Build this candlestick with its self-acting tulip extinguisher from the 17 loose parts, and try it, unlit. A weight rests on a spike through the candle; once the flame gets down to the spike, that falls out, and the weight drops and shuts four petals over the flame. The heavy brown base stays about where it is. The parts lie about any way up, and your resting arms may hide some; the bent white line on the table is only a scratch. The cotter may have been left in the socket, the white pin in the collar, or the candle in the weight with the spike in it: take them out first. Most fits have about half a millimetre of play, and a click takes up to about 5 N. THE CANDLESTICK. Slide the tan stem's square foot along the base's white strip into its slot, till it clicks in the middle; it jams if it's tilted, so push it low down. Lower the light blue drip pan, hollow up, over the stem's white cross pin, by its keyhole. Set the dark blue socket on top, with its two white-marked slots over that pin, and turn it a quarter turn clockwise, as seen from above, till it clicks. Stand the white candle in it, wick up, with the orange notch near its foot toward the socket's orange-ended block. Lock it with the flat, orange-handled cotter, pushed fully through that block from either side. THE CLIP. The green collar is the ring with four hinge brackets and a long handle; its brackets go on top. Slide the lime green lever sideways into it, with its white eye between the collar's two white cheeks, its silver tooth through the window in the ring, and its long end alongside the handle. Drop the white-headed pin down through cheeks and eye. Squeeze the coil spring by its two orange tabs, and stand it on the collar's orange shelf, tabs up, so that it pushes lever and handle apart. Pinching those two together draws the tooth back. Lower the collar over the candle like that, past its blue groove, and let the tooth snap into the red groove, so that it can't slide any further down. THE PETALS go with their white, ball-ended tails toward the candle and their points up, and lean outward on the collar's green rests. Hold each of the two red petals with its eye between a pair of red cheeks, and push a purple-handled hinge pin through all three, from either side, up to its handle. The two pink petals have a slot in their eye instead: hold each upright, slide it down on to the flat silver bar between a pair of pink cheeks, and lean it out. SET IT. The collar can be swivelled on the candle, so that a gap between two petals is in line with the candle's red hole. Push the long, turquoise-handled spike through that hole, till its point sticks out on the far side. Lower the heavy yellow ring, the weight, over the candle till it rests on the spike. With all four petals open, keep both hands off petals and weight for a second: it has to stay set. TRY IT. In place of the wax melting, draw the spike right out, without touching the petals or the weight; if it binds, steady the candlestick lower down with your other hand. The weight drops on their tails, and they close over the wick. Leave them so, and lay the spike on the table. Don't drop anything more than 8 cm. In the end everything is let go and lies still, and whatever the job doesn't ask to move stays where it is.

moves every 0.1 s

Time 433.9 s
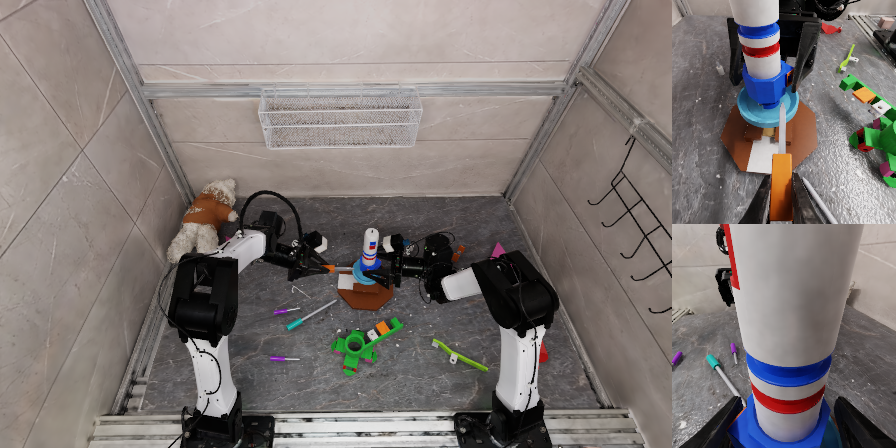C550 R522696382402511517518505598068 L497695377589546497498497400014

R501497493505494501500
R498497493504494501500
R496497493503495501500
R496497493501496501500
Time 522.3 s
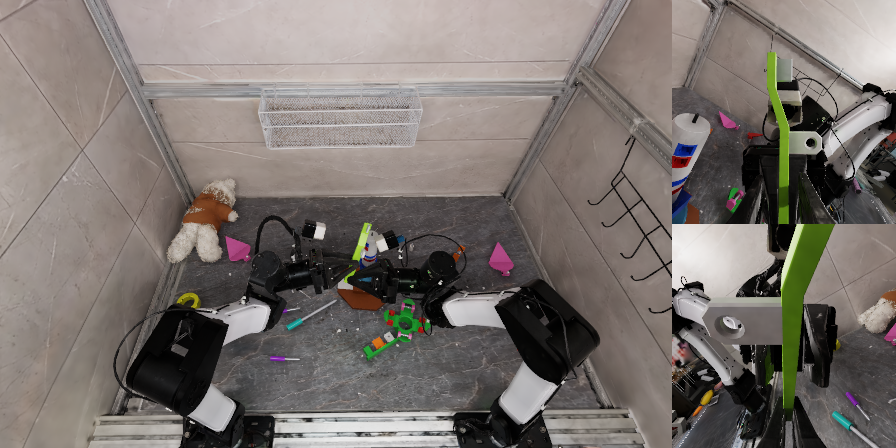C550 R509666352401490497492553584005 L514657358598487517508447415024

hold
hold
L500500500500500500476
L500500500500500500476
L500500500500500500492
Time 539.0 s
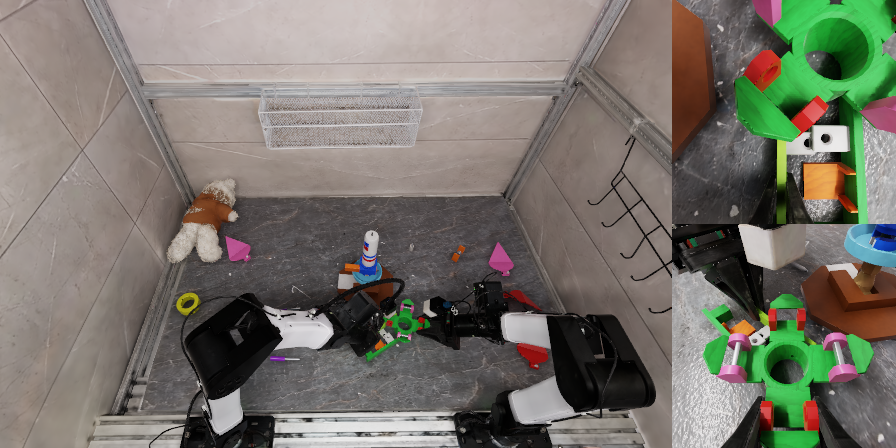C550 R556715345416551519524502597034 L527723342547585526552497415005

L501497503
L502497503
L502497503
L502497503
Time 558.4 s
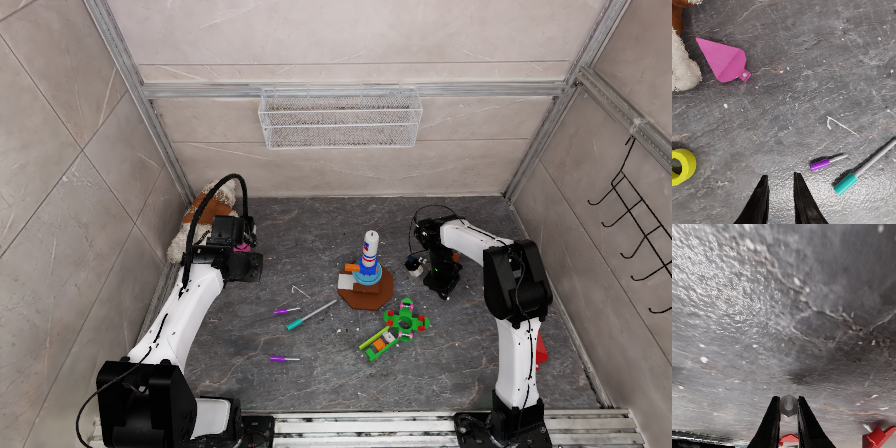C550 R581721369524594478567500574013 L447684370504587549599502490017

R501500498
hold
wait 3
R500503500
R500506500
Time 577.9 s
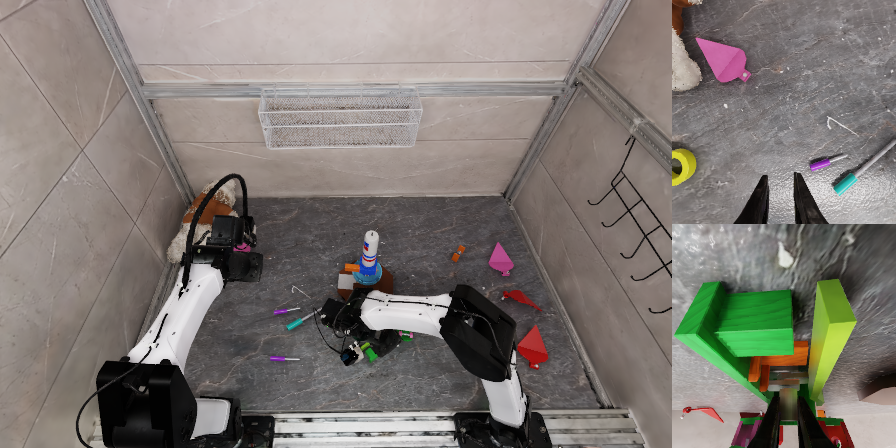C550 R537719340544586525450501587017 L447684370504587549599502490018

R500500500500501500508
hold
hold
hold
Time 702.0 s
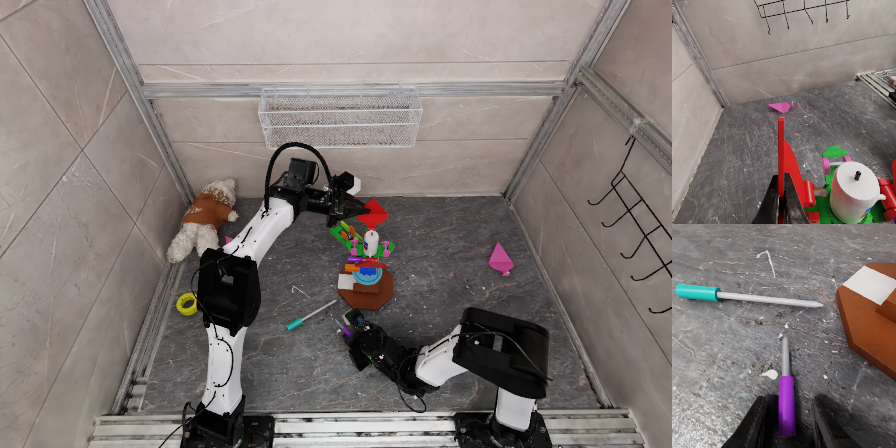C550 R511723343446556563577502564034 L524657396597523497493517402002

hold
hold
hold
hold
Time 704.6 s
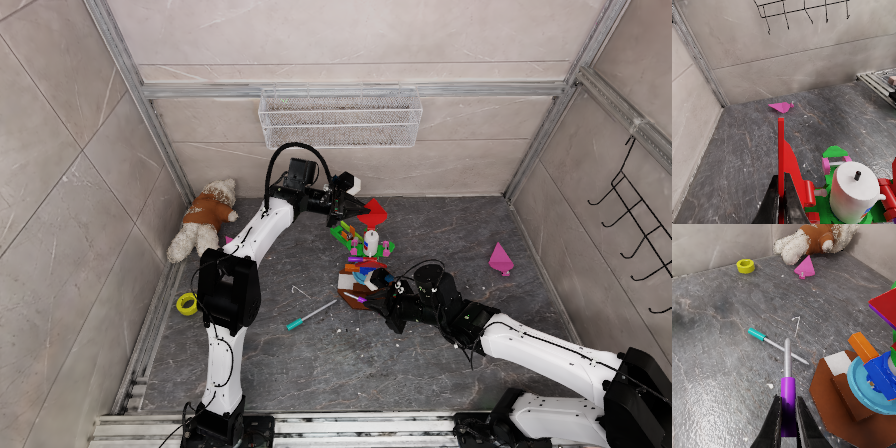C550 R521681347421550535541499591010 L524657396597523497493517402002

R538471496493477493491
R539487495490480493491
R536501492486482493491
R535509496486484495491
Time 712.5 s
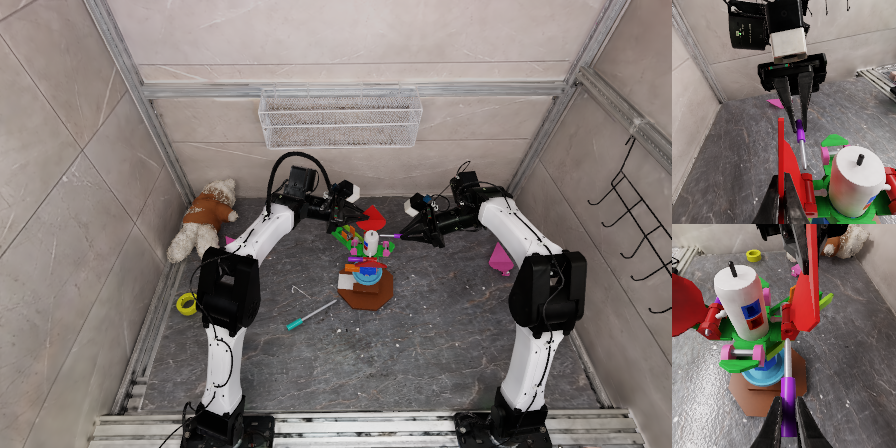C550 R545675390415552504506502600010 L523663395597523497493517402002

R497500500
R494500500
R492501501 L500502500
R491500502 L500502500
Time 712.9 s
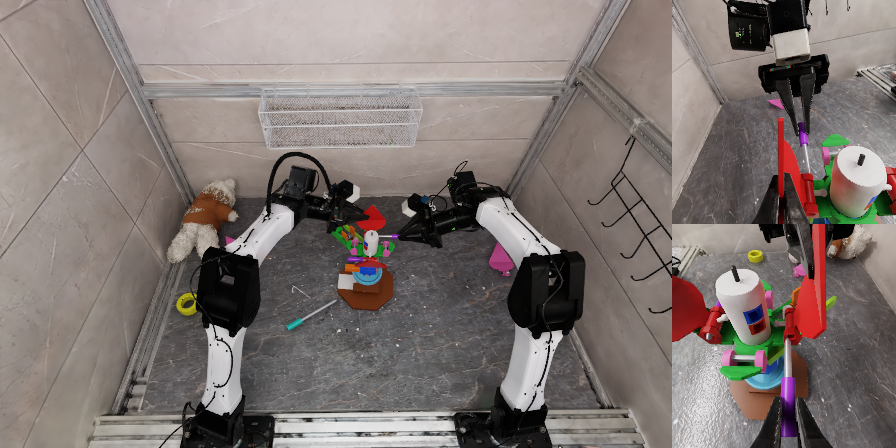C550 R543675389415552503505502600010 L523663395597523497493517402002

R495501502
R497501502
R498501501
hold
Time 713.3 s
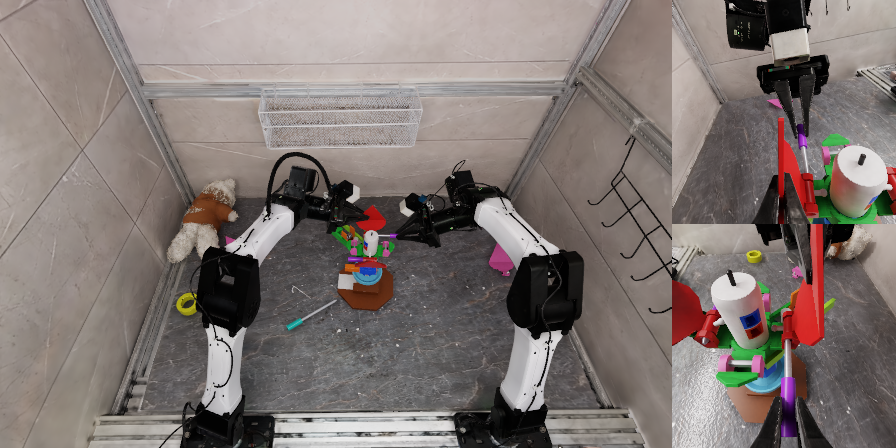C550 R542675390415552503505502600010 L523663395597523497493517402002

hold
hold
hold
hold
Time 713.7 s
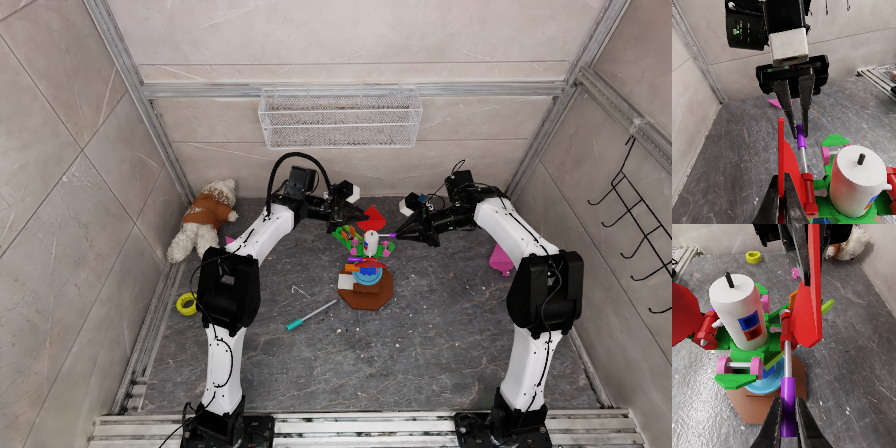C550 R542675390415552504505502600010 L523663395597523497493517402002

hold
R498502499
R495501499
R494500500
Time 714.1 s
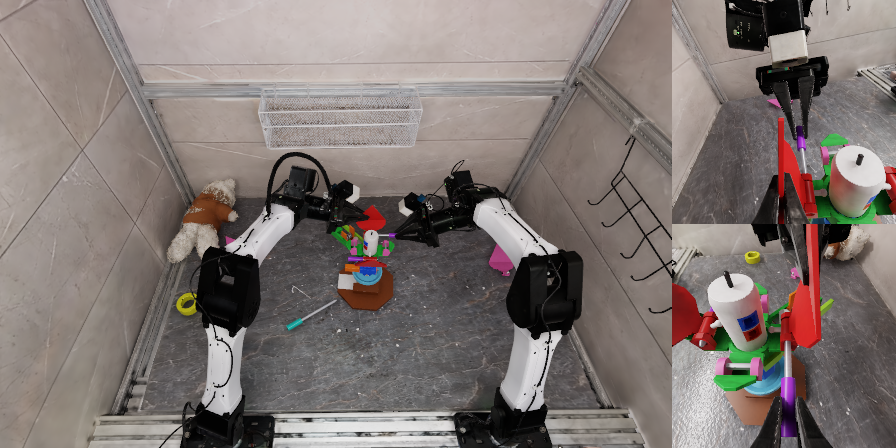C550 R541676390415552504506502600010 L523663395597523497493517402002

R492500499
R492501500
R493501500
R492500499
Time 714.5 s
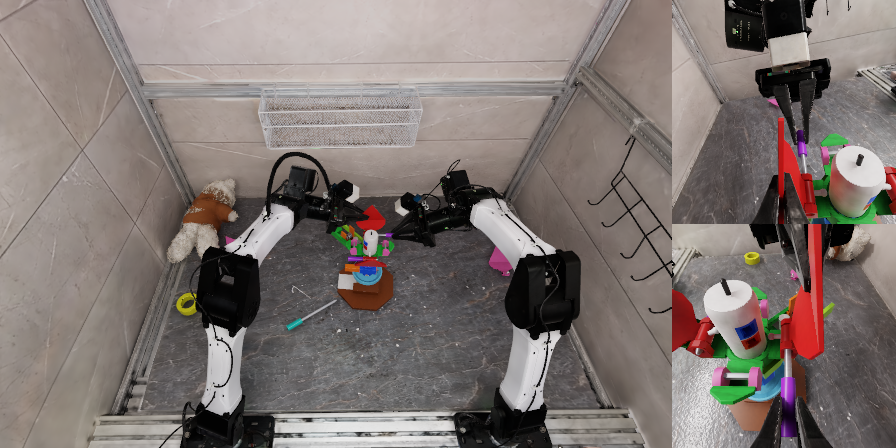C550 R539676391415552504506502600010 L523663395597523497493517402002

R491500499
R492501499
R492501500
R491500500
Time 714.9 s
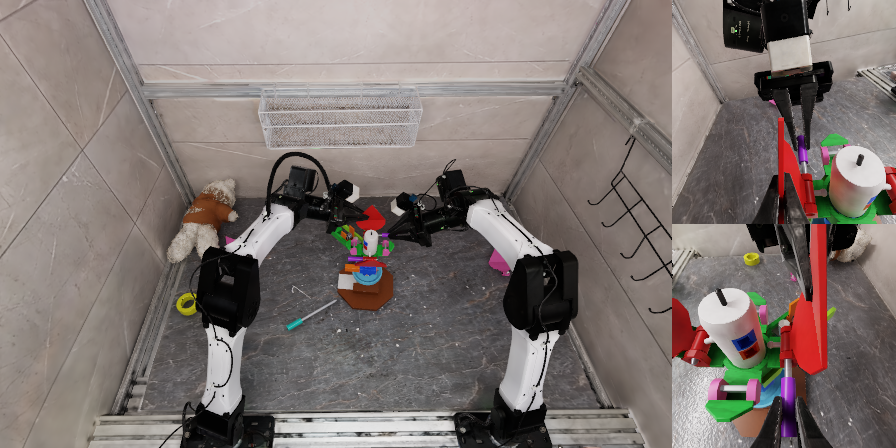C550 R536676391415552504506502600010 L523663395597523497493517402002

R492500500
R491500500
R490500500
R491500500
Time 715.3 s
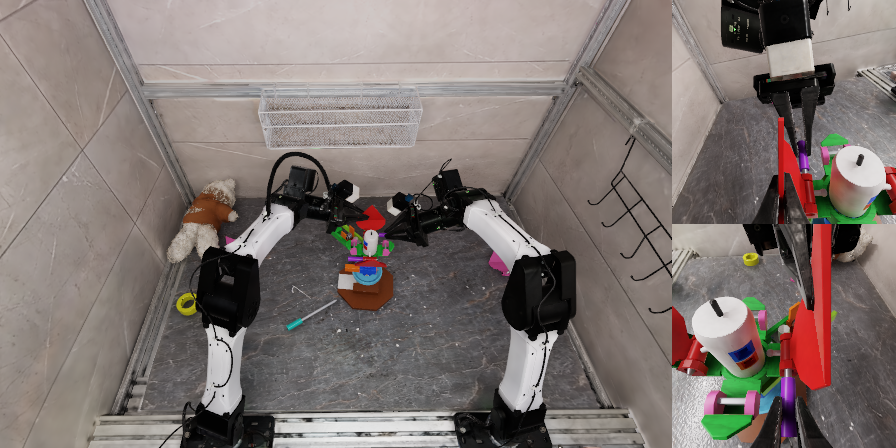C550 R534676391415553504506502600010 L523663396597523497493517402002

R490500500
R489500500
R489501500
R492500500
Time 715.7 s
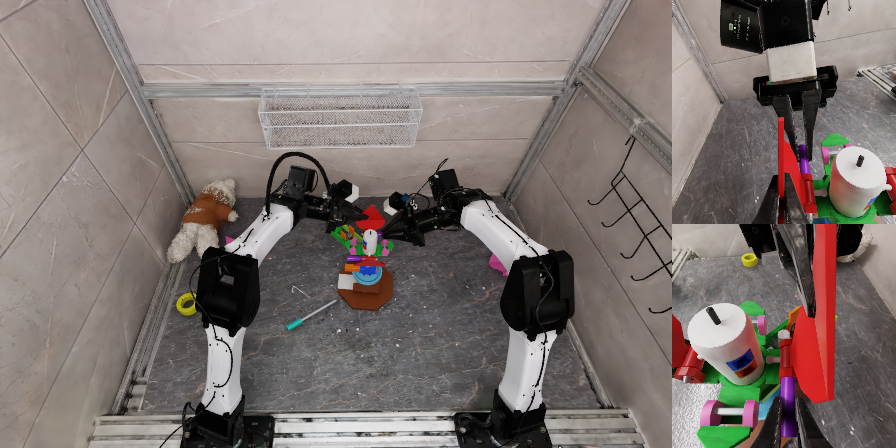C550 R533676391415553505507502600010 L523663396597523498494517402002

R494500499
R494500499
R494501499
R494500499
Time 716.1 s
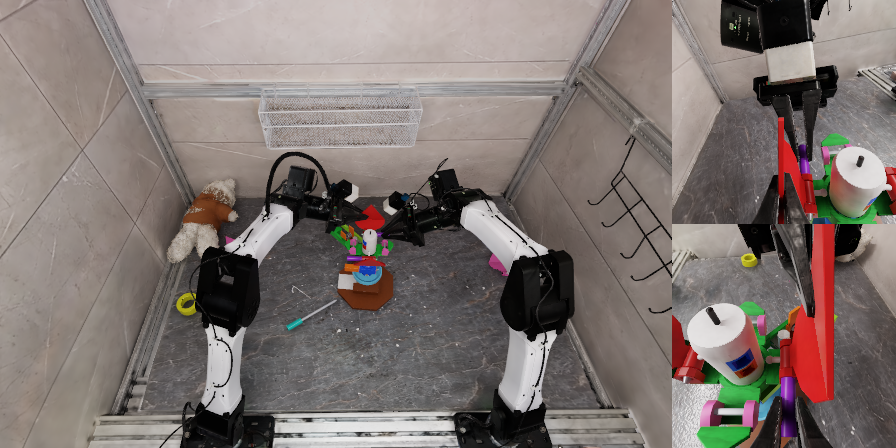C550 R532676391415553505507502600010 L523663396597523498494517402002

R495500499
R495500499
R496500499
R496500498
R496500498
R497500498
R497500499
R497500498
R497500498
R497500498
R498500499 L500501502494501500499
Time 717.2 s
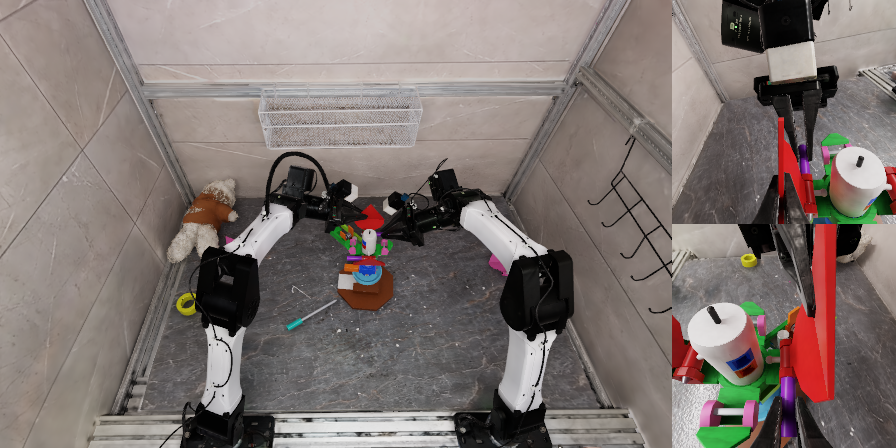C550 R532676391415553505507502600010 L522663396597523498494517402002

R500500500500500501491 L499502505489501499499
R501500501 L499503507485501498499
R502500501500500500514 L499504509481502498499
R501500501500500500512 L500505510479503498499
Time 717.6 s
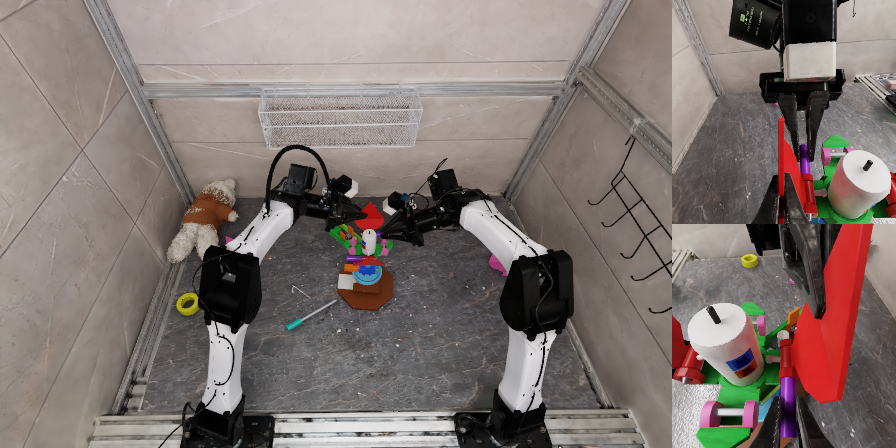C550 R532676391415553505507502600011 L522663397597523497495507400002

R501500501500500500510 L500504509481503498499
R505498503 L497504505486502498514
R508496503 L495502503491501498512
R508495503 L495502503494501498509
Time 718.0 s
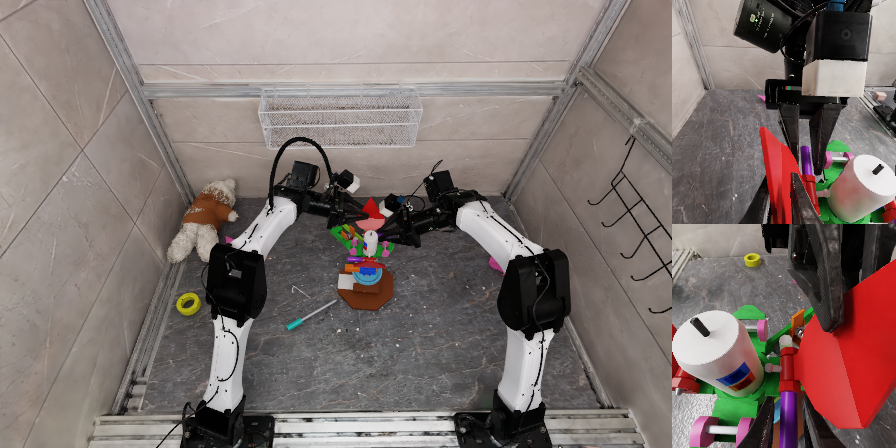C550 R530677391415553503505503600021 L523664398597523493494494400013

R507496502 L495502504495501498500
R506496502 L495502504496501498500
R505496501 L495503505496501498500
R503496500 L496504504497501498500
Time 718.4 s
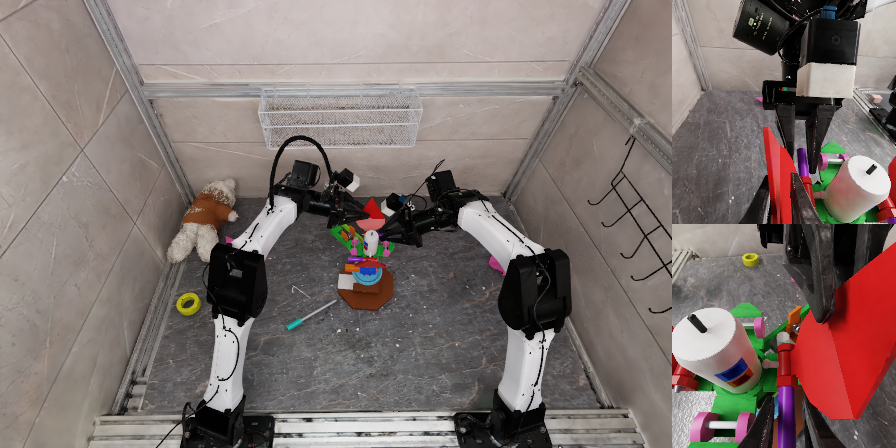C550 R531677391415553504506503600021 L524663398597521491492492401013

R501496500 L497505503
R500496499 L497503502
R500496500 L498500501
R500496500
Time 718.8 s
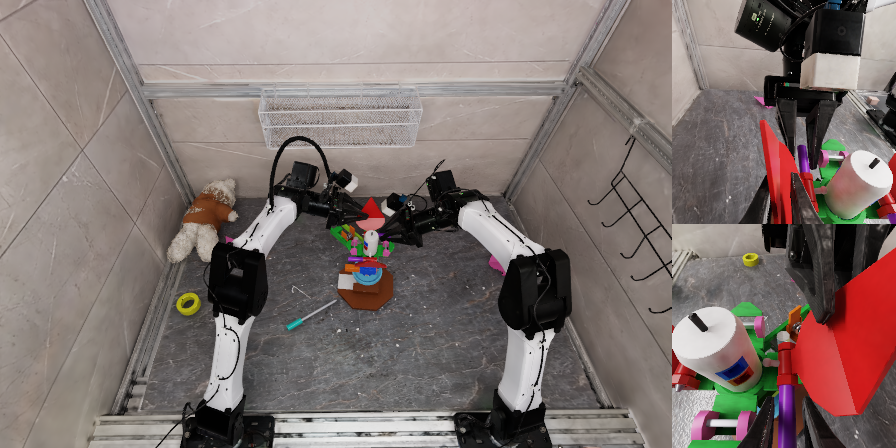C550 R531677391415553504506503600021 L523665399597520490492490401013

R500496500
R500497500
R500497500
R500498500
R500498500
hold
R500498500
R500498500
hold
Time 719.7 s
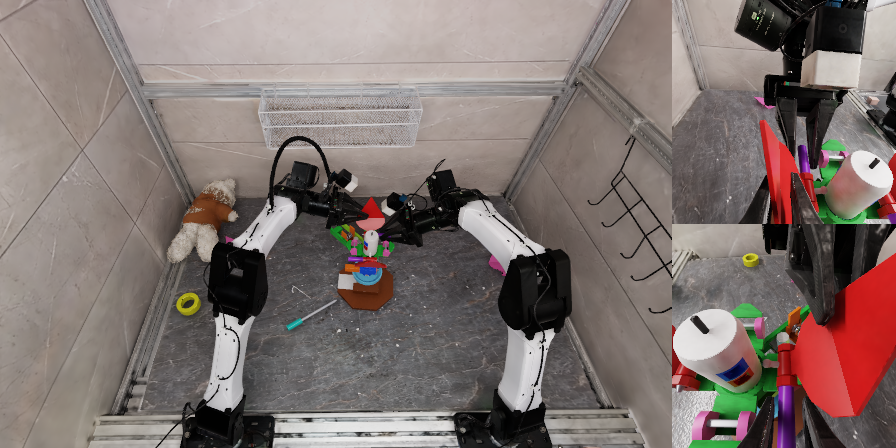C550 R531677391415553504506503600021 L523664399597520490492491401013

hold
hold
hold
hold
hold
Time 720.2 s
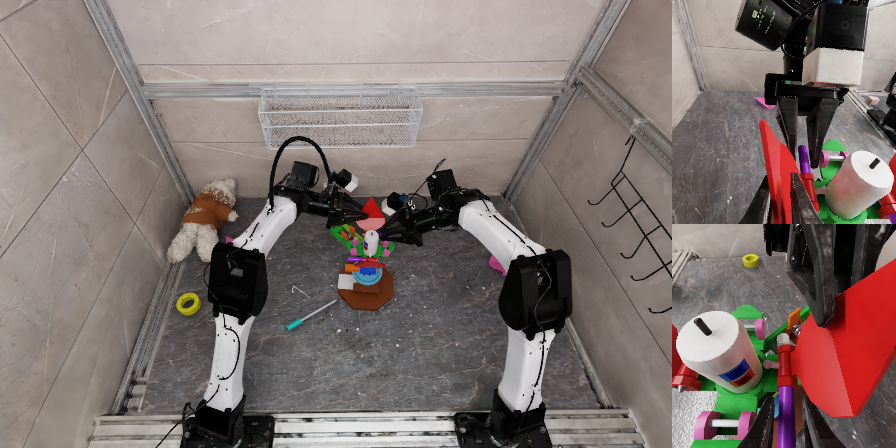C550 R531676391415553504506502600021 L523665399597520490492491401013

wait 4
R509495499 L491498501
R518490498 L483496502
R531492498498505498500 L475487495501500501516
R540498496495509496500 L472476488502500501516
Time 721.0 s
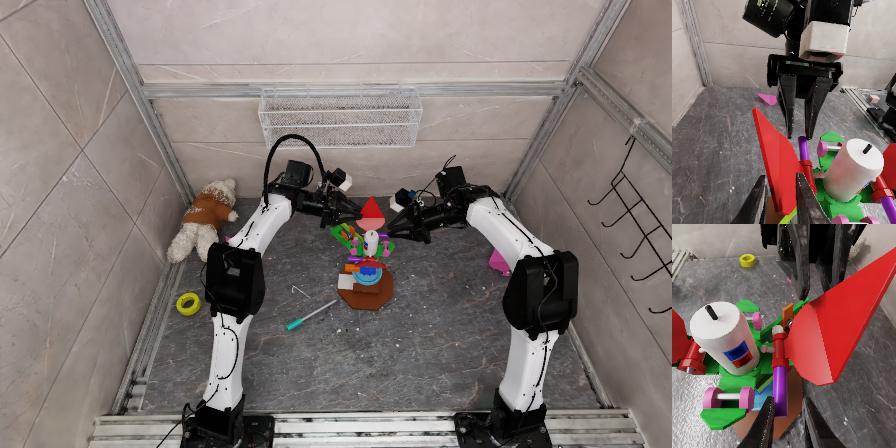C550 R536674392415553506508501600021 L519664399597521491493490401020

R532503494494509495500 L479477484502501501508
R530515493491510493500 L486468474503502501532
R529525494489512492500 L489456467506502501532
R531531495487514491500 L490449463507502501517
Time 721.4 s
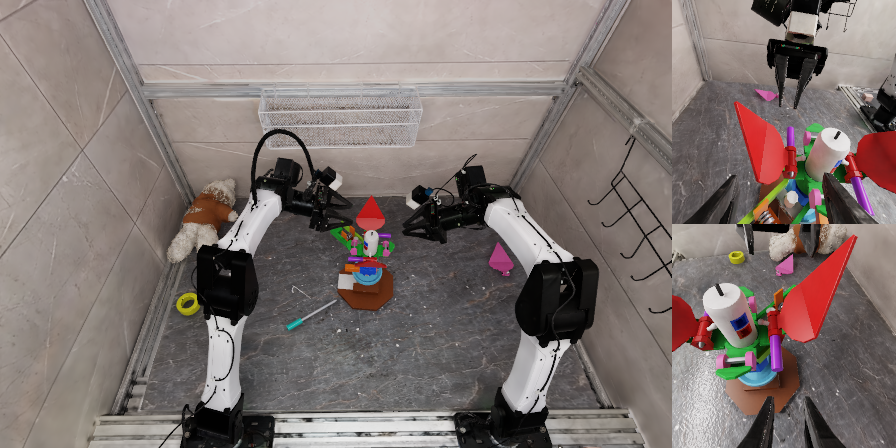C550 R547672391418556513519504598021 L512659395597524492494489401060

R536530497486516490507 L490449461507502502532
R537527499487518490507 L489457461506501503532
R534526498488517490500 L490468466503500504516
R538528496487518489500 L491473470503500504500
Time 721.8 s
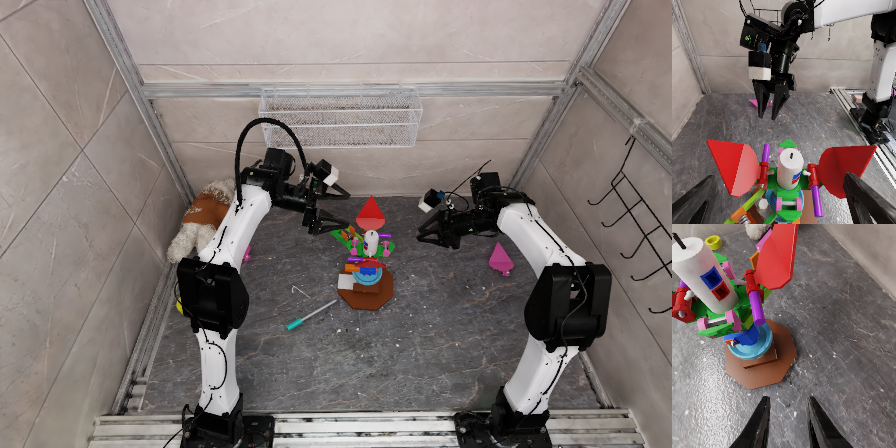C550 R558676391425563520534511594027 L510645385597525492493495400091

R542529498487520489500 L491476473502500504500
R535527499488517490500 L493484479502500504500
R536528498488518490505 L495488486502500503500
R538528498487519489505 L497490491503500502500
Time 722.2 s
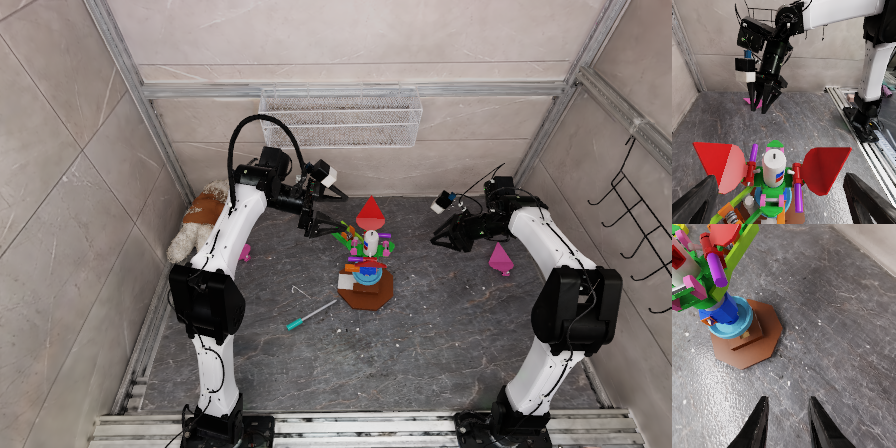C550 R568681391433570526549515586030 L509643380596527491493494400091

R533526496489516491500 L497490493503500502500
R538526497488518490500 L498489494504499501500
R540528496487519490500 L498489495504499501500
R533526496488516491500 L498490495504499501500
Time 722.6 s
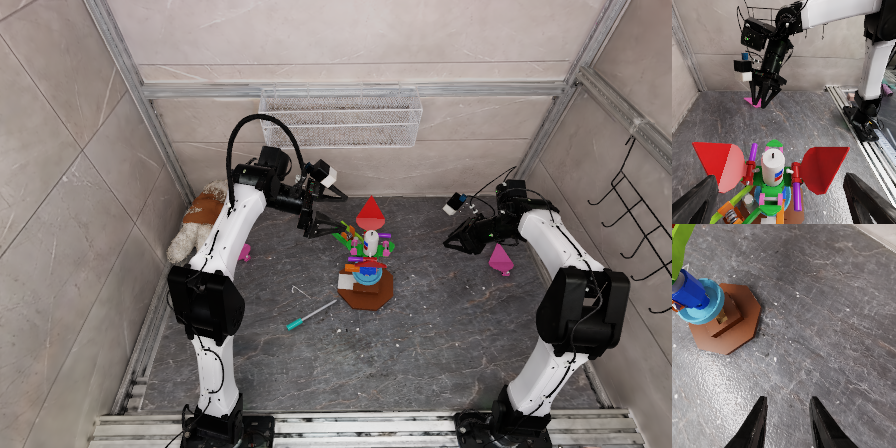C550 R579685392443576531563517576031 L508642380596528492493495400091

R537528494487518491506 L498492496503500501500
R540530493486519490506 L499495498
R534528492487516491500
R537529492486518491500
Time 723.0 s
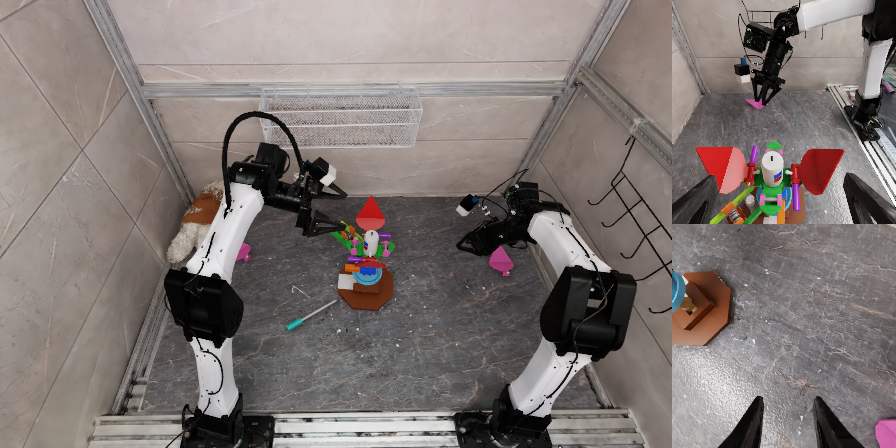C550 R590688392453582533575516564036 L508639379596528493493497400091

R540532492485519490500 L500503501
R534531492486517492500 L500503501
R538533492485518491506 L501502501
R540536492484520491506 L501502502
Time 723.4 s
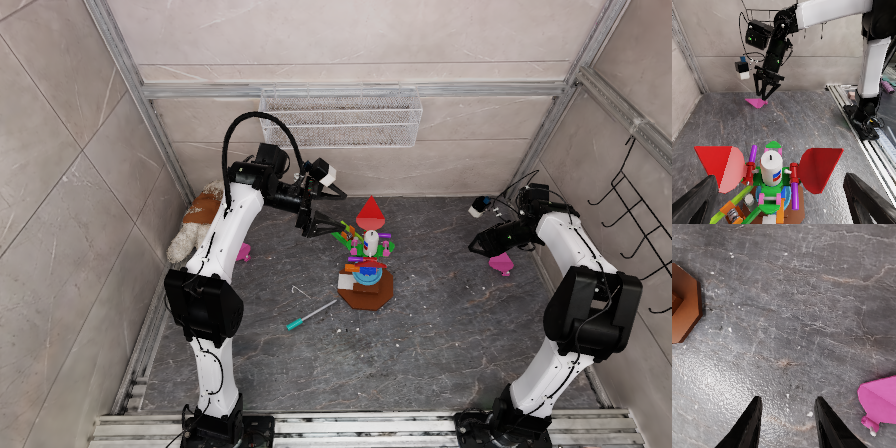C550 R600690392464587534585515551040 L508639378596529493493497400091

R535535493485517492500 L501502502
R539536493484518492500 L501502502
R542535494484520491500 L501503502
R536530495487517492500 L501503502
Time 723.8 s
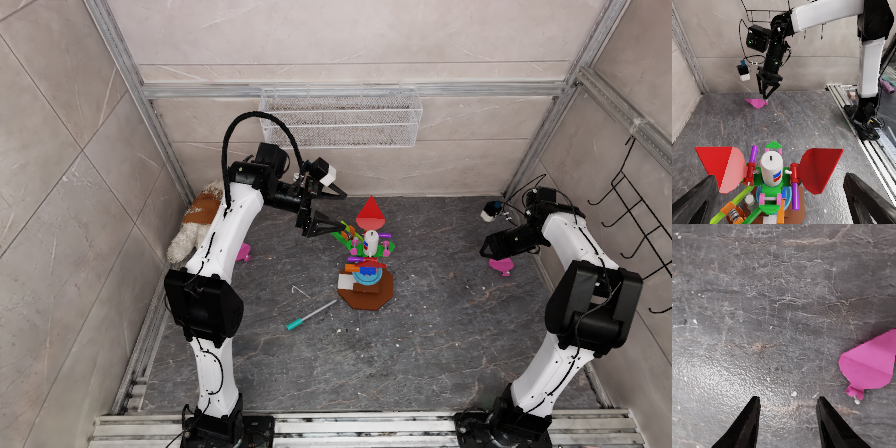C550 R611696391475592531593513535042 L508639378596529493493498400091

R539531495486518491500 L501503502
R541531494486519490500 L500503502
R536529495487517491500 L500502501
R535530493486517492500 L500501501
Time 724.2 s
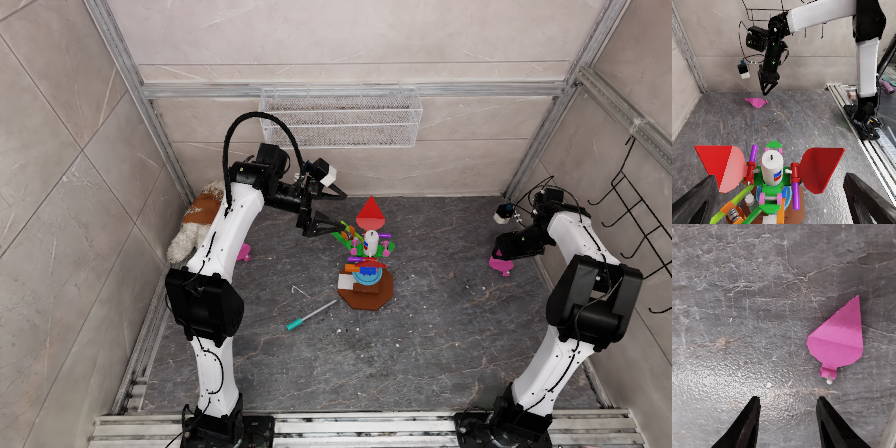C550 R621700391486595527598509520042 L508640379595529493493497400091

R532529492487516492500
R530528494488515493500
R528527492488513493500
R521524493490510495500
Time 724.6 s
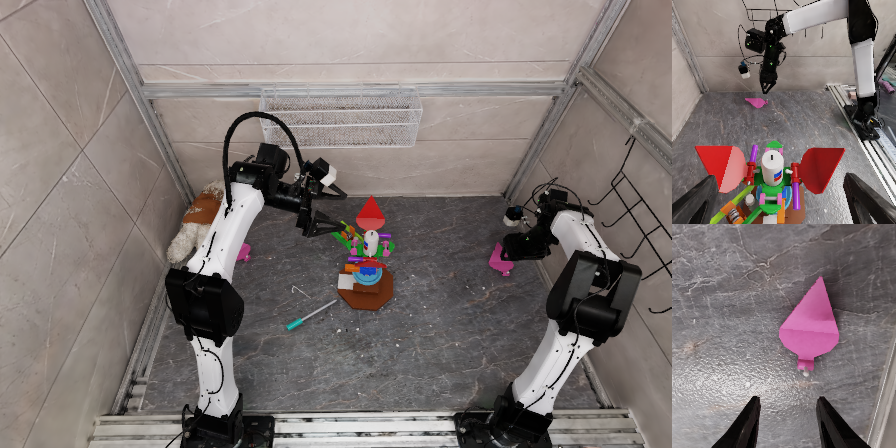C550 R628703391494597523600505509042 L508640379595529493493497400091

R515525493491508496500
R511526493491506497500
R510528494492505497500
R510529495492505497500
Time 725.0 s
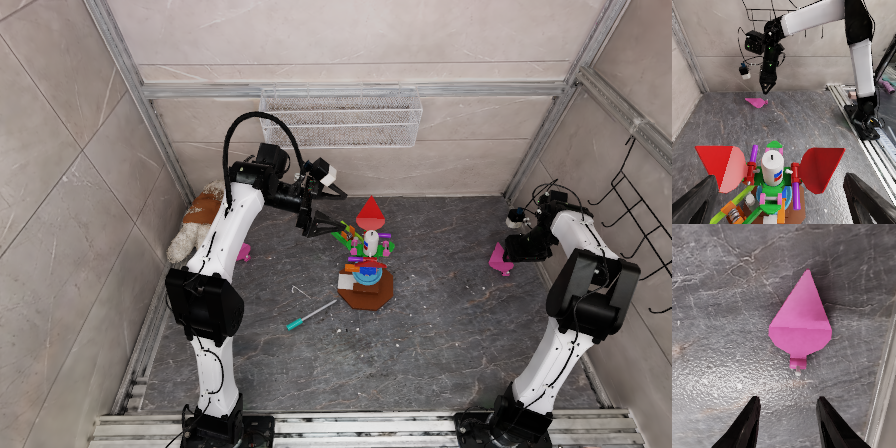C550 R630705391496598521600503505042 L508640379595529493493497400091

R510529495493505497500
R510529496493505497500
R510529496493505497500
R508528494493504497500
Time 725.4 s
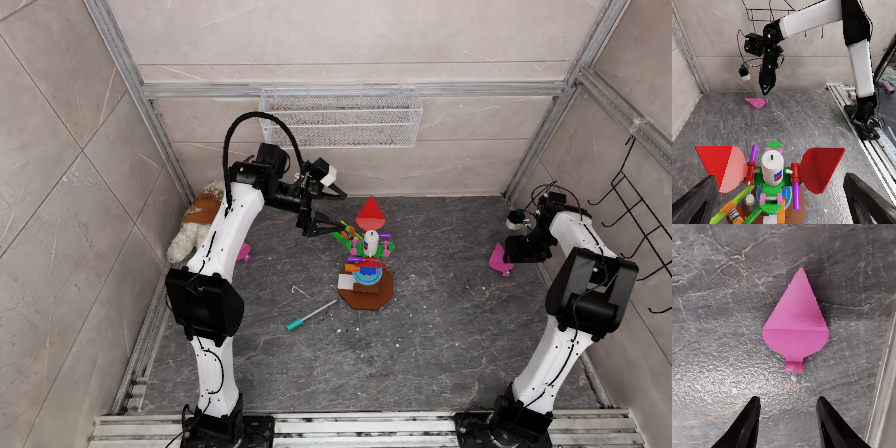C550 R631707391497598520600503503042 L508640379595529493493497400091

R507525494494504498500
R506522494494504498500
R506522493494503498500
R505523492493503498500
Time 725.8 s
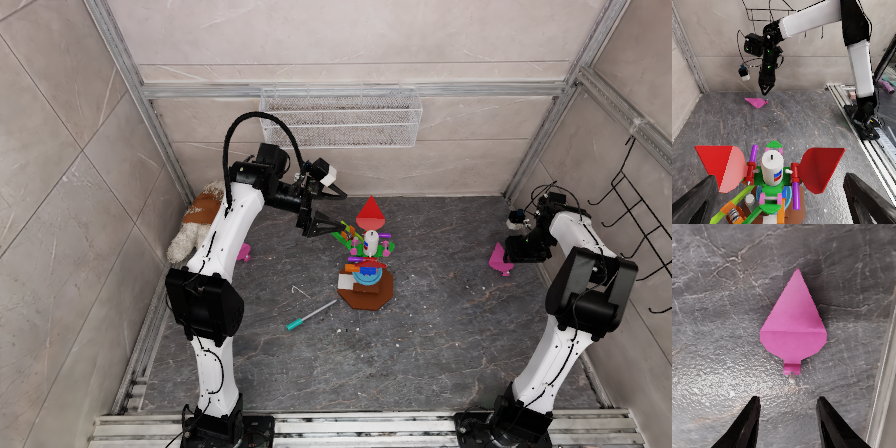C550 R632707392497598520600502503042 L508640379595529493493497400091

R505523492493503498500
R504521492494503499500
R502515494495502499500
R502506497
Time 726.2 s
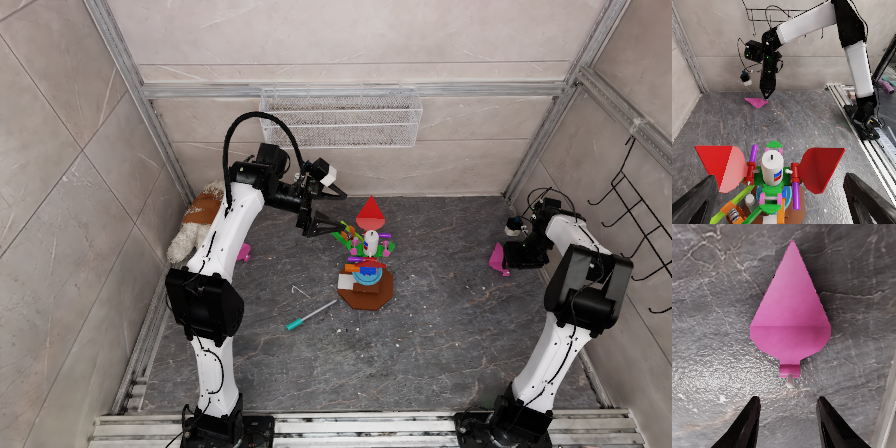C550 R633713389499599514600501500042 L508640379595529493493497400091

hold
R500498501
R499498501
R499498501
R499498501
R499498501
R499498501
R499498501
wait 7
R500507501
R499514502
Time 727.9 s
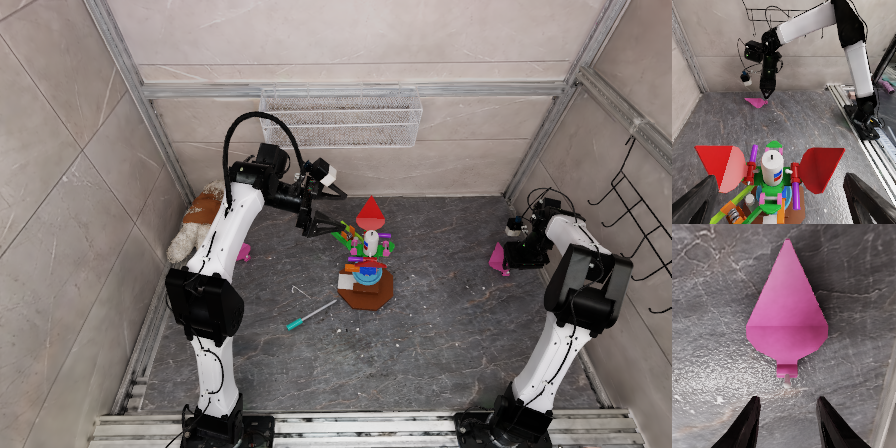C550 R633713390500599515600500500042 L508640379595529493493497400091

R499518502
R499522501
R499525499
R498524499
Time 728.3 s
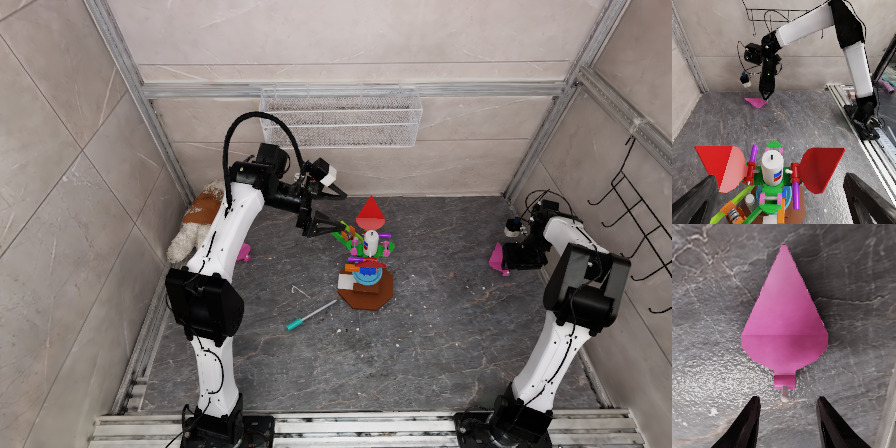C550 R634716391500599516600500500042 L508640379595529493493497400091

R498519498
R498517498
R498518498
R498520498
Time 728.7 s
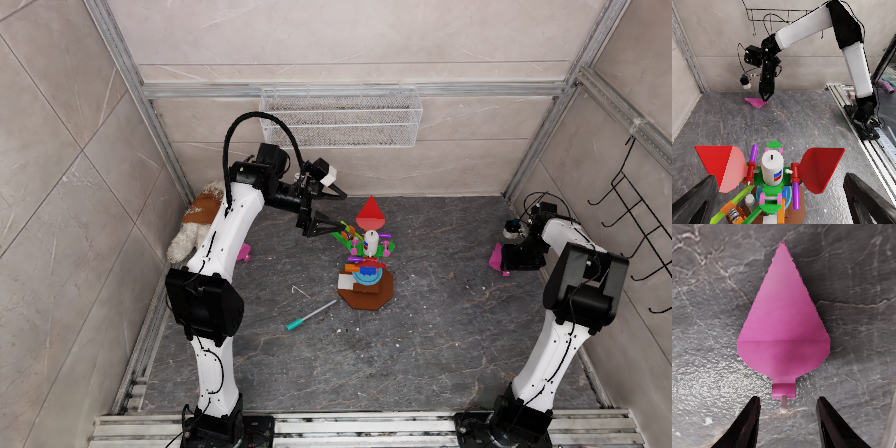C550 R634718391500599516600500500042 L508640379595529493493497400091

R497521497
R497518497
R497514497
R497512497
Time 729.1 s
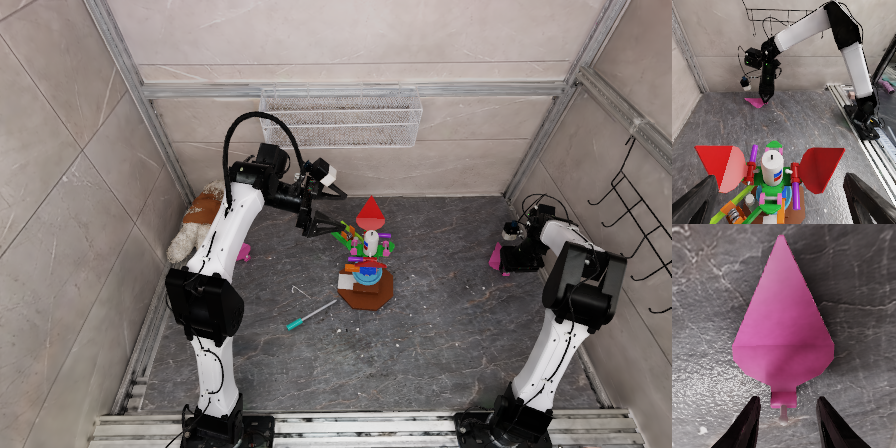C550 R634720391500599516600500500042 L508640379595529493493497400091

R497511496
R497511496
R497512496
R497510496
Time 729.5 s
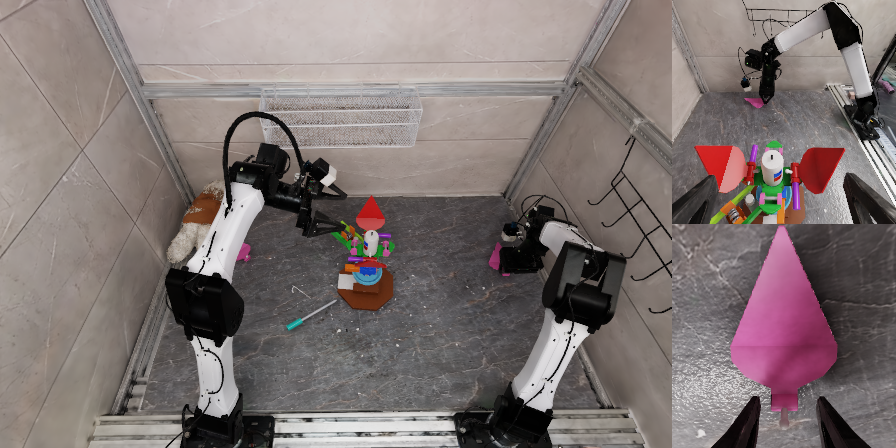C550 R634721391500599516600500499042 L508640379595529493493497400091

R498507498
R498503499
R499500501
hold
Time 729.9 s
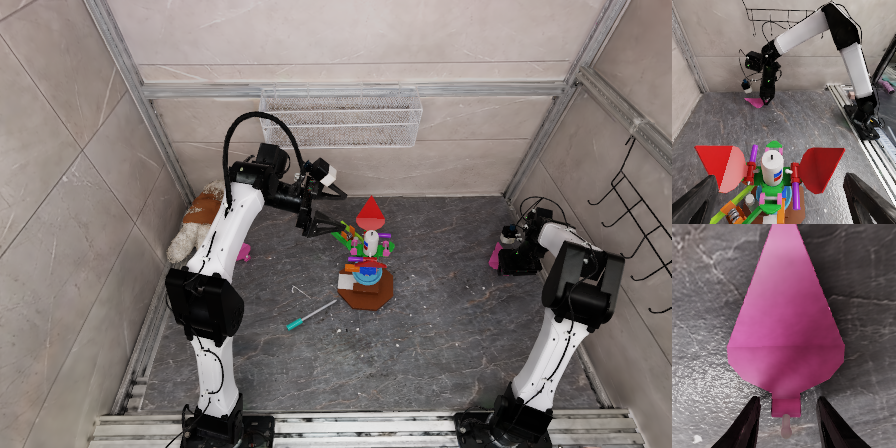C550 R633723390500599514600501499042 L508640379595529493493497400091

hold
hold
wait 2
R500499500500499500466
R500499500500499500466
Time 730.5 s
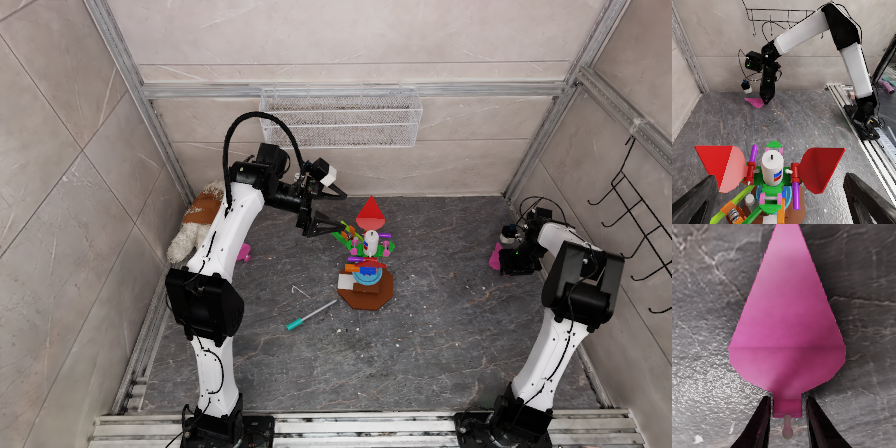C550 R633723390500599514600501499026 L508640379595529493493497400091

R500499500500499500482
R500499500500499500489
R500499500500499500489
R500499500500500500489
R499488500 L504500490501500501500
R499477499 L508500480502501503500
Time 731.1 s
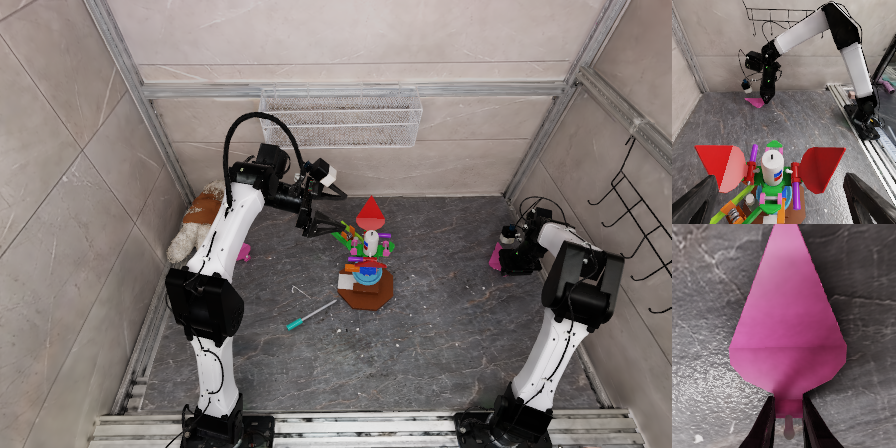C550 R633723390499599514600501499020 L508641378595529492493496400091

R487468498503495503490 L510500471504501504500
R476460498508491505490 L510492466507501505500
R472459499510490506490 L507488471508500505500
R465459497513487508490 L503490483507498504500
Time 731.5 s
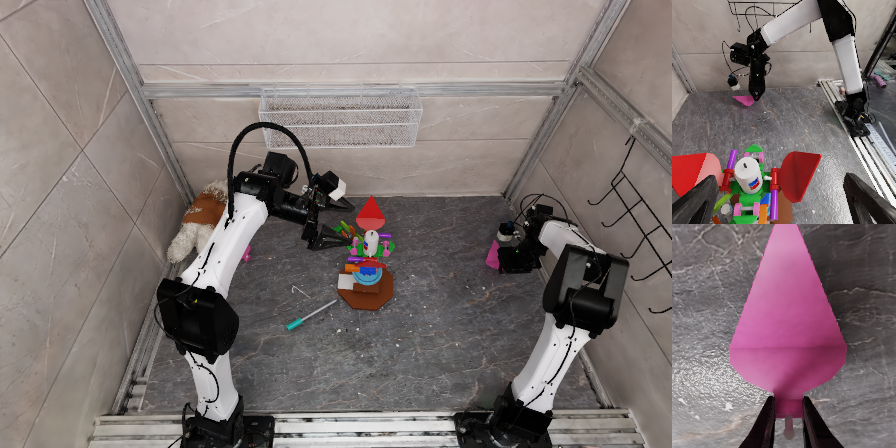C550 R628718388496599515600504504020 L512641370594532489490498401091

R461463497514486510490 L500496493504498503500
R464471496512487510490 L499501498502497503500
R462469500514486511490 L499501499502498503500
R461467502515486511490 L499501498502498502500
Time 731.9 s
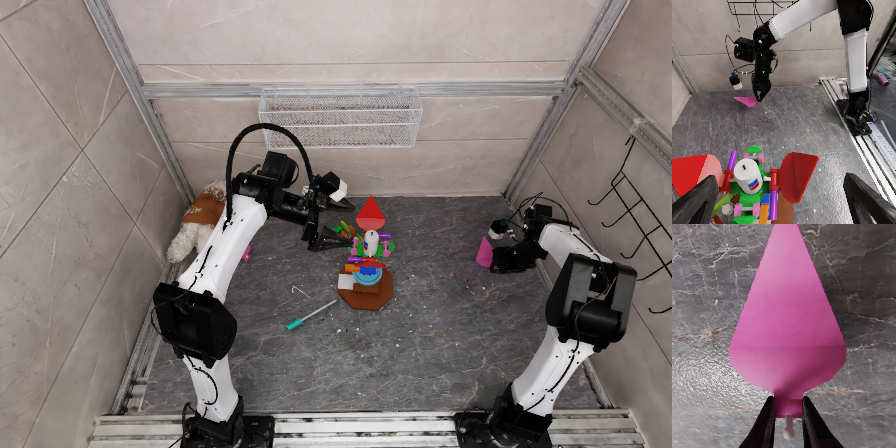C550 R617710385484596522598512518020 L512640369594533491490500400091

R464468501515487510490 L499500498502498502500
R462466501516486510490 L499499497
R460465501516485511490 L500495497
R463468500515486510490 L500495497
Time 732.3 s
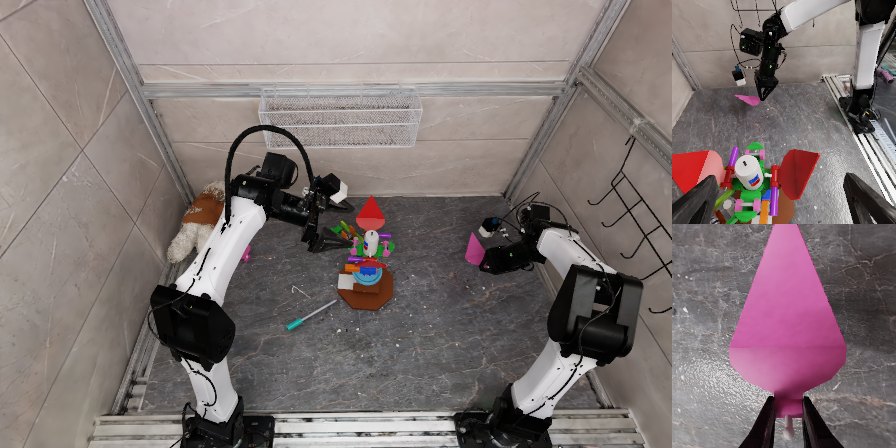C550 R608704384474592528594518529020 L511640368593535493492501400091

R461467500515486511490 L501498498
R459466499516485512490
R463468499515487511490 L500503501
R461466498516486512490
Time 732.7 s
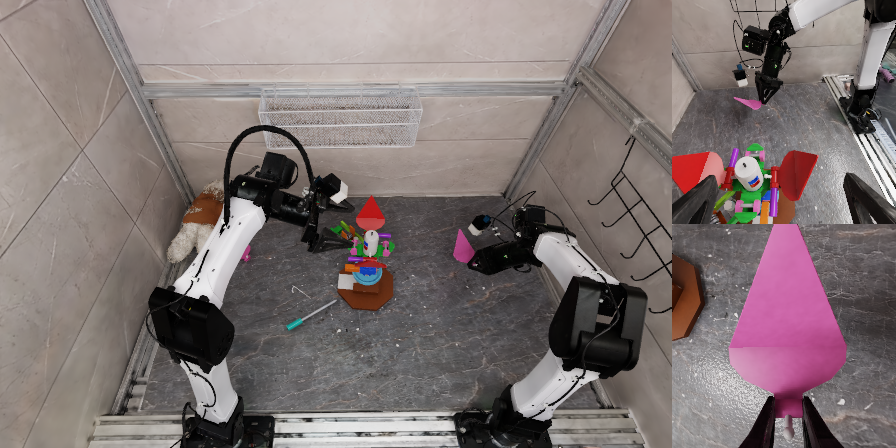C550 R595698382460586533587523544020 L512639368594535493492502400091

R459464498516485512490
R462466498515486511490
R460465497516486512490
R459464496516486513490
